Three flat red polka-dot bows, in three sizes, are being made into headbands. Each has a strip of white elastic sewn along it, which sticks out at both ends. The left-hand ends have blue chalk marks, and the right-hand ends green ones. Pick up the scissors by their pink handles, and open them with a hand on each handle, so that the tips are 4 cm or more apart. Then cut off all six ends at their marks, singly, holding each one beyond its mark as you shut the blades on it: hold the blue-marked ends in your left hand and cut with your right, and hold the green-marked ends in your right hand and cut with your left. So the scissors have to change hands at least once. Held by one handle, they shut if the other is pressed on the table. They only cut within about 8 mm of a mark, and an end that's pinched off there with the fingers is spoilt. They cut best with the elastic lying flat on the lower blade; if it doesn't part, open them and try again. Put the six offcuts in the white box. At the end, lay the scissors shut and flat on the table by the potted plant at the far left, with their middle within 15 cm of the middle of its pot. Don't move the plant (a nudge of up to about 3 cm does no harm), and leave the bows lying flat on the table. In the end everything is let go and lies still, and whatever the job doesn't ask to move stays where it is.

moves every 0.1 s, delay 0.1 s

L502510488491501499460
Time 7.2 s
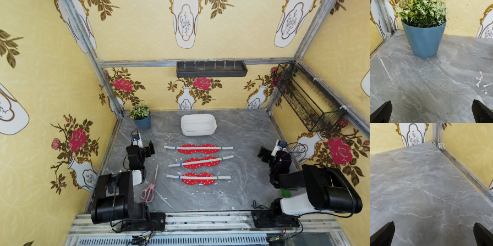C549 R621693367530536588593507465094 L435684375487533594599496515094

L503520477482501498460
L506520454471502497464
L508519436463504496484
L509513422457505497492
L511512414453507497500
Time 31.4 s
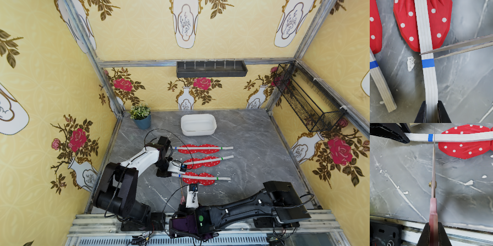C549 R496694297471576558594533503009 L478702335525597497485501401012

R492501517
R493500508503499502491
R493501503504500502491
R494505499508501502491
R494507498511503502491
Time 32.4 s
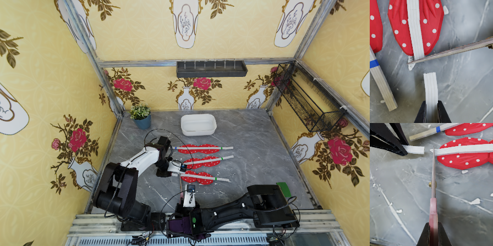C549 R493701303474565572595532505009 L477702335525597497485501401012

R498499497503502502491
R498499497502502502491
R498500497
R498500497
R498499497
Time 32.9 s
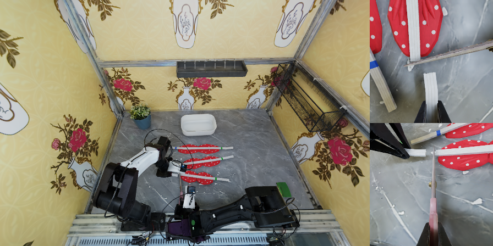C549 R493701303474562574594534504009 L478702335525597497485501401012

R499500497
R499500498
hold
hold
hold
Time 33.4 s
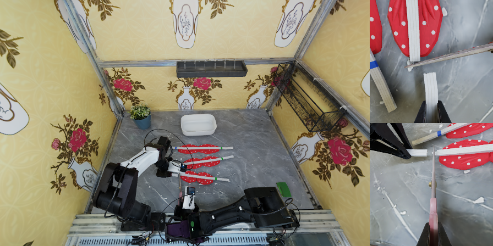C549 R492700302474561575594535504009 L478702334525597497485501401012

L498498500499502493490
L495496501499504487490
R498499499 L487491502497502482490
R496500500 L481487502496500479490
R492495500 L489474509495493482490
R489491501 L500462517494486486490
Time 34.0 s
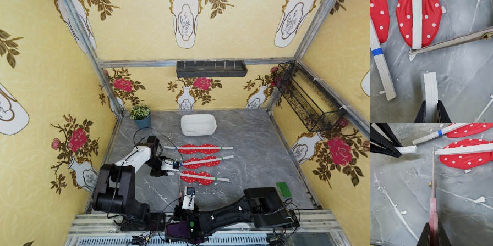C549 R492700302474561575594535504009 L472700335541591495489500401012

R493473500500500498491 L519455547497473486490
R499456499501500496491 L529455569498459485490
R499436497501500499491 L538466583495450483490
R499422495501500502491 L544474591494446482490
R494422502500501516491 L545484592492443482490
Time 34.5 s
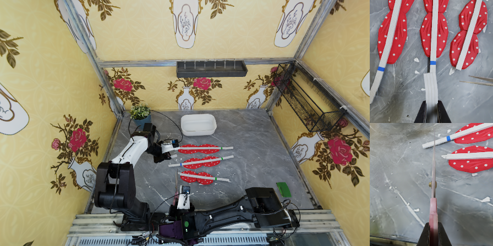C549 R487691300476563574595532504009 L479685354553584512526498403012

R490426510499502530491 L543489593492441483490
R512450533502505535491 L540493597493439485490
R530470551505507537491 L537495601494437487490
R545490560507508527491 L537494604498441489490
R545494558508507520491 L538494605502446490490
